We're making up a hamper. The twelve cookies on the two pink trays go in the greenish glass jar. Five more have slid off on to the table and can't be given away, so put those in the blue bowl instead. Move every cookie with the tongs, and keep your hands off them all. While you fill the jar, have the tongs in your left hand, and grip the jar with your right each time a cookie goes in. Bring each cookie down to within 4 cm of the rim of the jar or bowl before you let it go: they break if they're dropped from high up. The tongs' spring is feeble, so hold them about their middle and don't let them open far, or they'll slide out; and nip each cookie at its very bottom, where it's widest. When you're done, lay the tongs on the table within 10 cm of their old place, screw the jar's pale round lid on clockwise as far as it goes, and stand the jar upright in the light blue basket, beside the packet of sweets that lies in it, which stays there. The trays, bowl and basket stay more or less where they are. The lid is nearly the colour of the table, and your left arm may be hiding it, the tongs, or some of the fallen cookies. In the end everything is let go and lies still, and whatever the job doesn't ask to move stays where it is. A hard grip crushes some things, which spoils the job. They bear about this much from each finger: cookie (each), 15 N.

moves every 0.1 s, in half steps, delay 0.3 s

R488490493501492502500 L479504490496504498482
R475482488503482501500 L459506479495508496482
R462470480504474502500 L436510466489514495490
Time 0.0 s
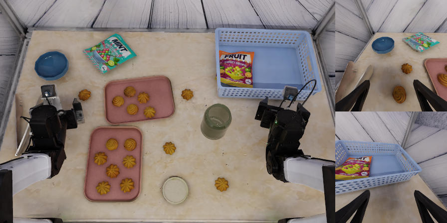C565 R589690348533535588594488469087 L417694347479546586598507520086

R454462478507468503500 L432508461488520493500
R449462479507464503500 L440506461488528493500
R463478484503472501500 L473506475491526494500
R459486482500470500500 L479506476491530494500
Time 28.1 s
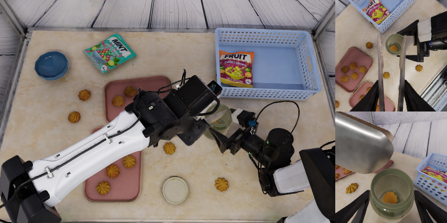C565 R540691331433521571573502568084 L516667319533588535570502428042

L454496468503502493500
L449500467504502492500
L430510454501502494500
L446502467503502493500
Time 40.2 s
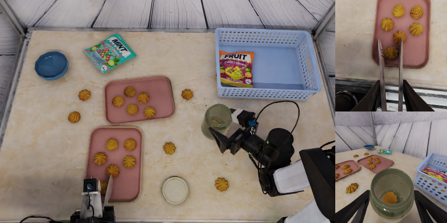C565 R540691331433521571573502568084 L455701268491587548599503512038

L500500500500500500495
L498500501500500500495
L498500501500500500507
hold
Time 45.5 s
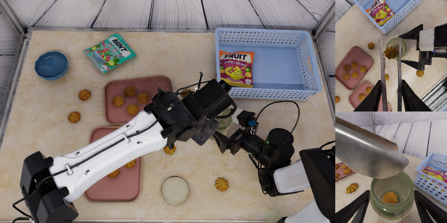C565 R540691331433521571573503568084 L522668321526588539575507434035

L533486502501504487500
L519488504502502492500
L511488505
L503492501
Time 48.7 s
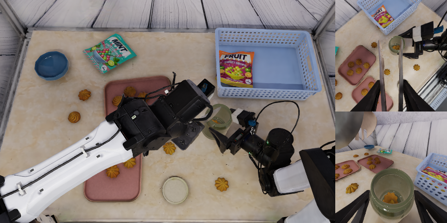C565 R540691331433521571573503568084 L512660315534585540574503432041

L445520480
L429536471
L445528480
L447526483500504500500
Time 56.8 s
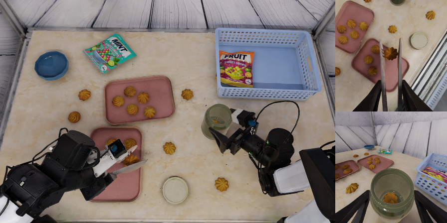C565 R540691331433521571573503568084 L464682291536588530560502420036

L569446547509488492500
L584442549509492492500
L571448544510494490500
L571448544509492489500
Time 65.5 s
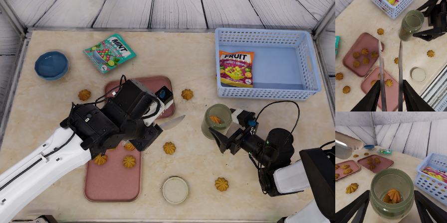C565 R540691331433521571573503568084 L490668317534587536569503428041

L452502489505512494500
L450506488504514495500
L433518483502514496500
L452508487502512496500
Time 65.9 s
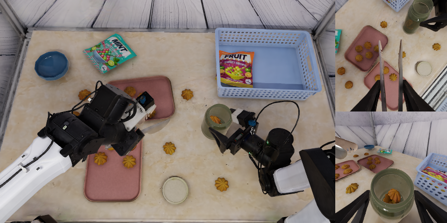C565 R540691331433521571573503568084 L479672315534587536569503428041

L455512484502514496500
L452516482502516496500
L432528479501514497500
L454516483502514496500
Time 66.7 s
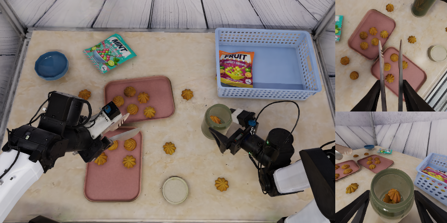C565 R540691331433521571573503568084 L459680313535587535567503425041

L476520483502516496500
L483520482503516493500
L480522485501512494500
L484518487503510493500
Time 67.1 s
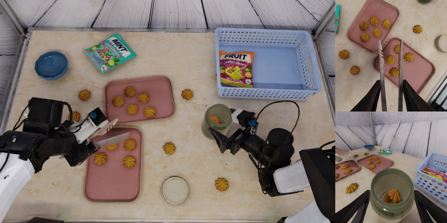C565 R540691331433521571573503568084 L448686311535588533564503423041

L492512491503512493500
L497510492503510493500
L501510494501508494500
L505514494500508493500
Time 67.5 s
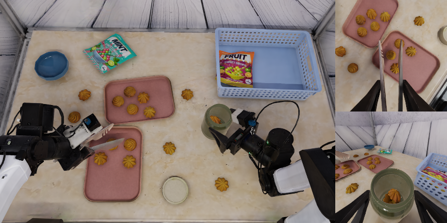C565 R540691331433521571573503568084 L444690310536588531561503421041

L504516492497506492500
L503516493497504492500
L504514492500504493500
L508508494500504493500
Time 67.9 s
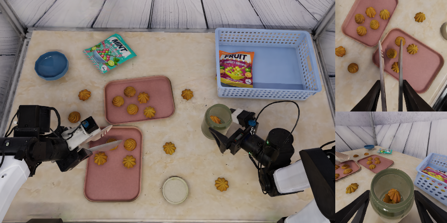C565 R540691331433521571573503568084 L442692309537587532559504420041

L510502493500504493500
L509496496499502491500
L509498496499502491500
L510498493497502492500
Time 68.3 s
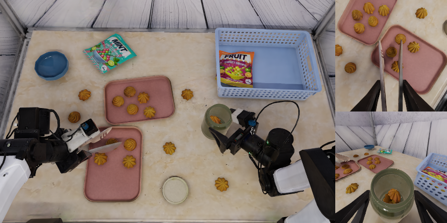C565 R540691331433521571573503568084 L441694309537588531559504419041

L510498493497502492500
L508498494498502494500
L505500494
L503502493
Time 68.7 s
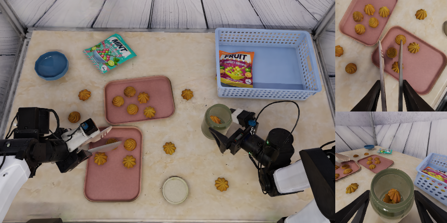C565 R540691331433521571573503568084 L442694309538587532559504419041

L501502494
L501502494
hold
hold
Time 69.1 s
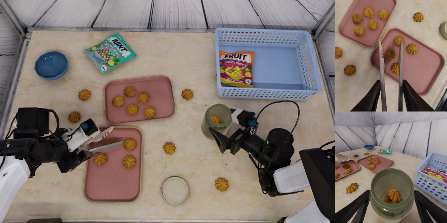C565 R540691331433521571573503568084 L443694309540586531558503419041

hold
hold
hold
hold
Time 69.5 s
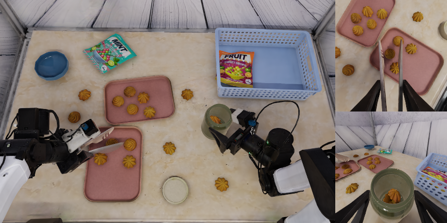C565 R540691331433521571573503568084 L443694309540586531558502418041

L501508504
L503518508
L502518511
L501518512
L499516513
L501518512
L501516512
L501516512
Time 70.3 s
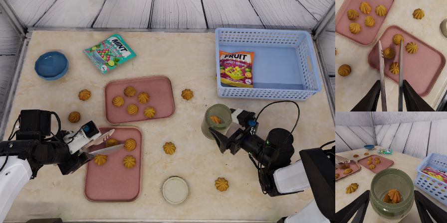C565 R540691331433521571573503568084 L443697308540586530558501418041

L501516512
L500516510
L500512510
L500506510
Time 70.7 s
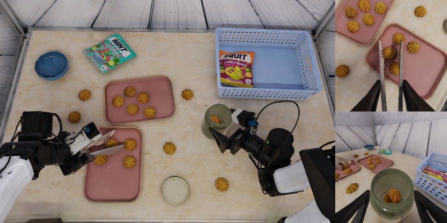C565 R540691331433521571573503568084 L443699308540586530558501418041

L500504510
L500504507
L500504507
L500504507
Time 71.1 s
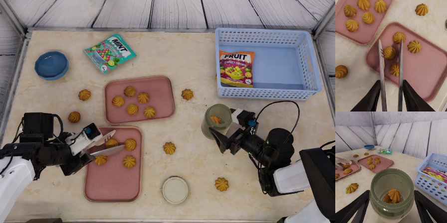C565 R540691331433521571573503568084 L443700309540586530558502418041

L500502507
L501502504
hold
hold
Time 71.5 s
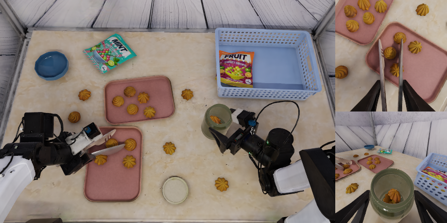C565 R540691331433521571573503568084 L443701309540586531558502419041

hold
hold
hold
L497500499498500501495
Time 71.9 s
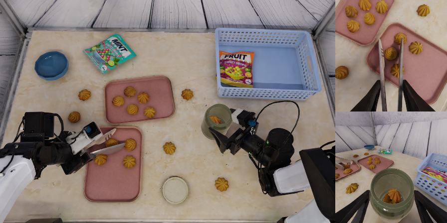C565 R540691331433521571573503568084 L443701310540586531558502419040

L497500499498500501495
L497500499498500501494
L498498501500500500494
L498498501500500500494
L498498501500500500494
L498498501500500500495
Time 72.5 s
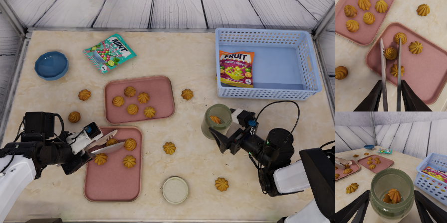C565 R540691331433521571573503568084 L443701310540586531558502419034

L498498501500500500495
L500498500500500500507
hold
hold
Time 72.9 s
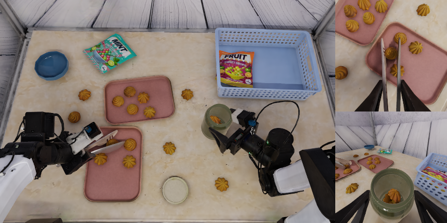C565 R540691331433521571573503568084 L443701310540586531558502419033

hold
L500472500
L501446502
L531412506503498501500
L559392508504496499500
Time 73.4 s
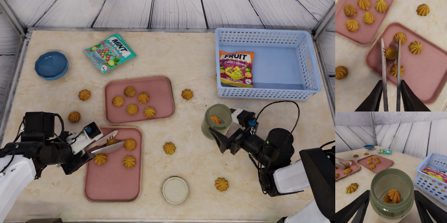C565 R540691331433521571573503568084 L443701309540586530558501419032

L595396505502492496500
L607412504499484496500
L597436507497478495500
L579450514498474497500
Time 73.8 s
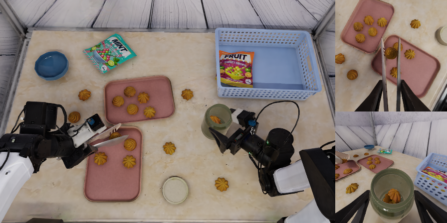C565 R540691331433521571573503568084 L449688311541586532556504417032

L568458521498472497500
L546470522501476497500
L553468522503480498500
L560464524505480497500
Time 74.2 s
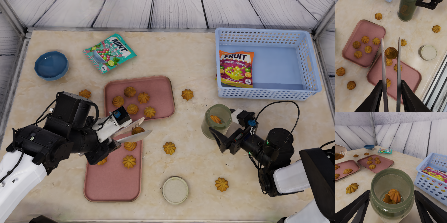C565 R540691331433521571573503568084 L467677311542585531557502418032

L577458527507482495500
L560464524508484494500
L559464525508484494500
L565464528508484494500
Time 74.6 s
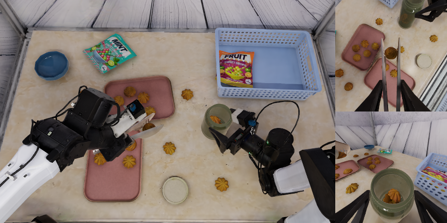C565 R540691331433521571573503568084 L476673312539586532562501421032

L582458531508486494500
L566466525508488494500
L563468525507488495500
L566468525507488495500
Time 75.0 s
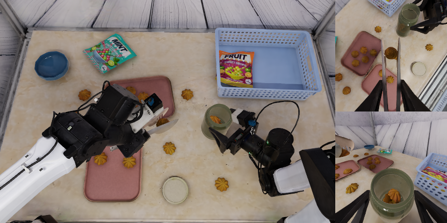C565 R540691331433521571573503568084 L487669314539586534564501423032

L584464530508490497500
L567470524507492495500
L565476524507492495500
L565480524506490498500
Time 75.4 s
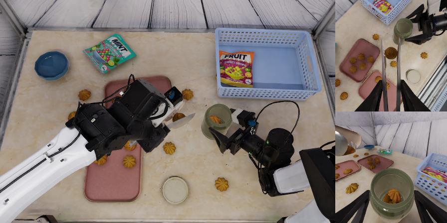C565 R540691331433521571573503568084 L498665316539585535566501425032

L580478528506492498500
L568480521505494497500
L557490519505494497500
L546496517506492498500
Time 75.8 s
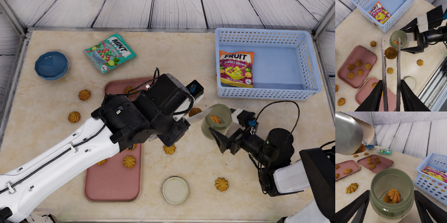C565 R540691331433521571573503568084 L510662318539585536566501425032

L548500521506492498500
L547500516506494498500
L538500517507494495500
L528494517507494495500
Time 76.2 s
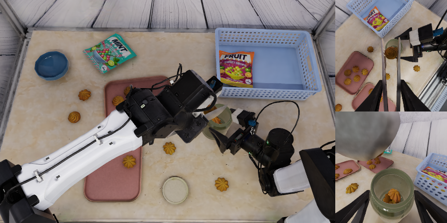C565 R540691331433521571573503568084 L518662320538585536567501425032

L523496516507494495500
L523498516508494494500
L520504515508496494500
L520508515508496494500
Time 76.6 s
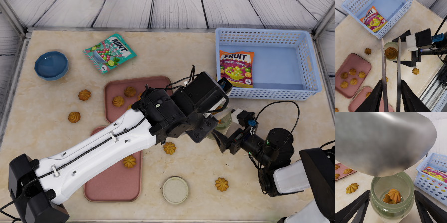C565 R540691331433521571573503568084 L524664320538586535567501426032

L521512517508496494500
L519512514508496497500
L516512513506496498500
L512508511506496498500
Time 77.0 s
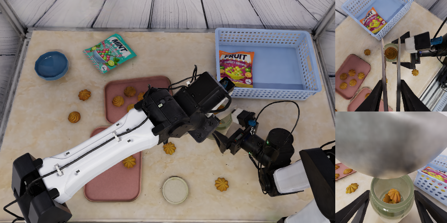C565 R540691331433521571573503568084 L525664321538585536567501426032

L511504512507496495500
L511500512507496495500
L511500512507496495500
L510500510507496495500
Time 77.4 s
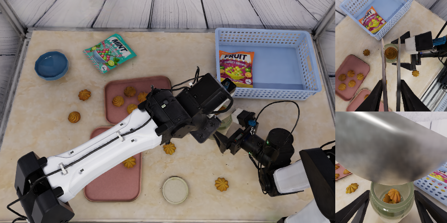C565 R540691331433521571573503568084 L526666321538586535567501426032

L507502507505496497500
L503502505
hold
hold
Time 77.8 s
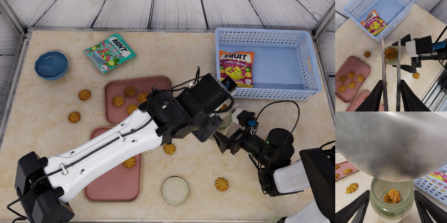C565 R540691331433521571573503568084 L527666322538584538568502427032

hold
hold
hold
L499500498499502503514
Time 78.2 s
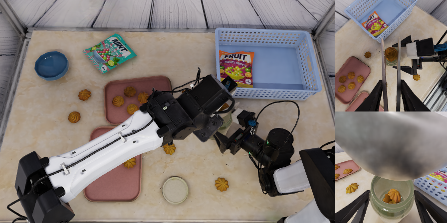C565 R540691331433521571573503568084 L528666323539583539569502427032

L499500498498502501508
hold
hold
hold
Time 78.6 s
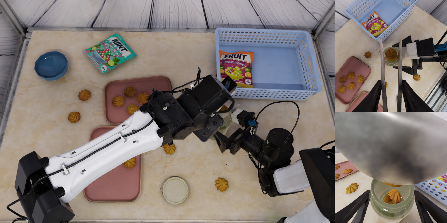C565 R540691331433521571573503568084 L528666323539583539569502427040

hold
hold
L487482499
L475464503
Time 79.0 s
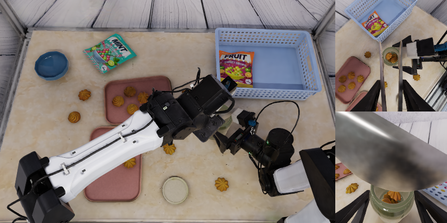C565 R540691331433521571573503568084 L527666322538584539569502427041

L449462496
L423462494
L403464489
L400470478504500495500
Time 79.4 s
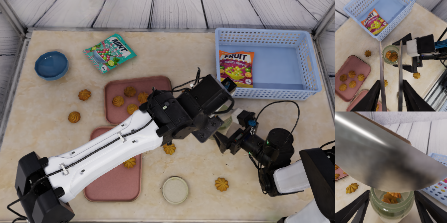C565 R540691331433521571573503568084 L526665322537585538568503427041

L406480469504500495500
L413492465504502495500
L447492478505502494500
L447494483504504492500
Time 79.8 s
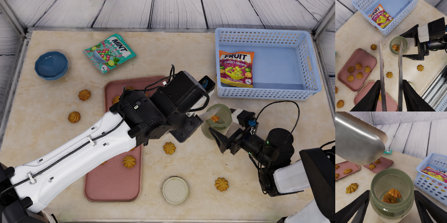C565 R540691331433521571573503568084 L512663320536585538569503428041

L443498483506504491500
L423506475503504493500
L442496482505504494500
L447492486504510492500
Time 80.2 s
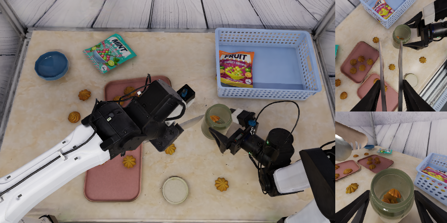C565 R540691331433521571573503568084 L501664315536586537568503427041

L441502487504518495500
L420514482501522497500
L443506483501520497500
L447506478501526497500
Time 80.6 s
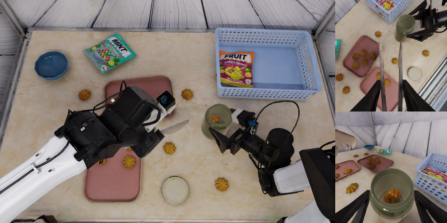C565 R540691331433521571573503568084 L491666313537585537567503426041

L443514476499532498500
L420524475496534501500
L441516475496528501500
L448516470497532499500
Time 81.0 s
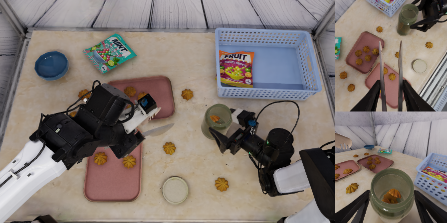C565 R540691331433521571573503568084 L480667312539585534562503421041

L444520468497536499500
L426528466496538501500
L445520470497530499500
L454522464496534498500
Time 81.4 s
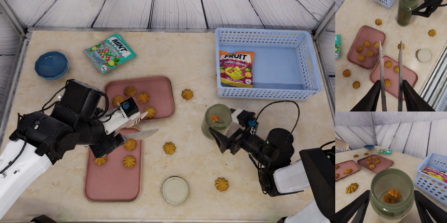C565 R540691331433521571573503568084 L468670312540587529553504415041

L450526462496538498500
L432534464494538499500
L452528465493532497500
L458534463491534497500
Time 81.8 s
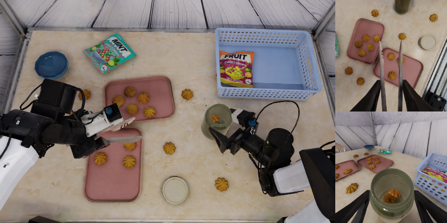C565 R540691331433521571573503568084 L457674312541588524543505410041

L457538462491536497500
L444544463491536497500
L461536464492530496500
L474534462493528493500
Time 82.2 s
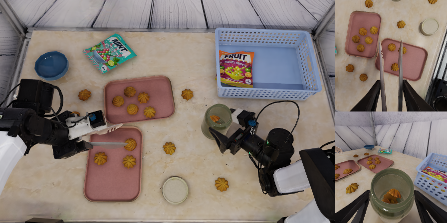C565 R540691331433521571573503568084 L446677311540590519532506405041

L484532462493526493500
L481534465492520491500
L485530467490518492500
L490524468492514491500
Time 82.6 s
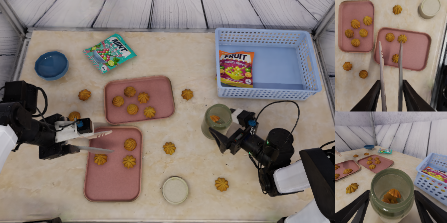C565 R540691331433521571573503568084 L437683310539591514520506402041

L497518471492512491500
L501520470490508492500
L504522471490506492500
L504524471490504492500
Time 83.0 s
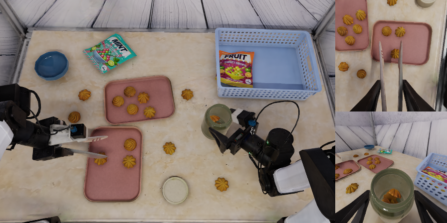C565 R540691331433521571573503568084 L433687310540591511512506401041

L502524472490502492500
L504520473491502494500
L505514475491502494500
L507510476491500494500
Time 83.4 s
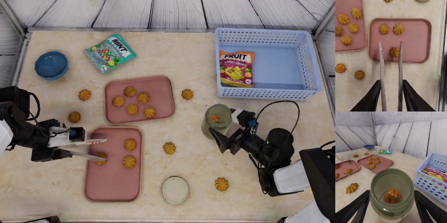C565 R540691331433521571573503568084 L432689309540591509509506401041

L506508474490500492500
L506508474490498492500
L508508473490498492500
L510506476490498492500
